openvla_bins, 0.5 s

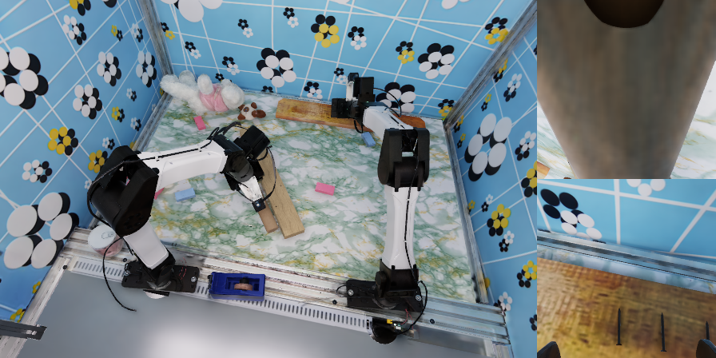R 282 -265 1087, -5 -29 96, 100 -3 5, 87. L -57 3 903, 13 25 96, -89 45 0, 35. Camera 851, 2 -54 -84

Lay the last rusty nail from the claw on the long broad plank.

132 131 106 128 128 127 246 126 128 136 128 125 129 35
